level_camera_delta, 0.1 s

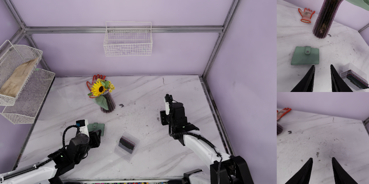R 150 747 467, -14 60 79, 98 -4 20, 44. L -222 781 361, 23 51 83, 92 -39 -2, 38. Camera 882, 0 78 63, 100 0 0

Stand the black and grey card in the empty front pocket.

R482487487493490498489 L514495485498494490488
